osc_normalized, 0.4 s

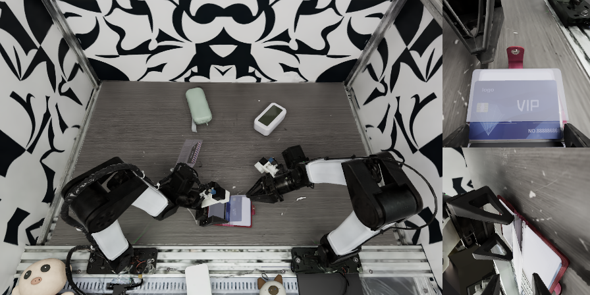R 190 -91 52, -19 87 -46, -4 -47 -88, 28. L 158 -3 26, -7 -88 -47, -100 7 3, 84. Camera -93 18 839, 51 -1 -86, 0 -100 1

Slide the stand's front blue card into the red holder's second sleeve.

[-0.016, 0.045, -0.031, 0.001, 0.001, 0.002, 0.38, 0.000, 0.000, 0.000, 0.000, 0.000, 0.000, -0.75]
